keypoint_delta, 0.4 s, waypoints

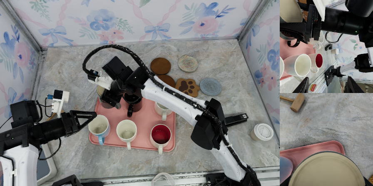R -139 687 361, -56 80 22, 31 -4 95, 80. L -165 581 211, 83 33 45, 42 -90 -12, 54. Camera 834, 0 89 46, 100 0 0

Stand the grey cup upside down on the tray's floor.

R497522497531509522503517445 L500500500498504500502496499
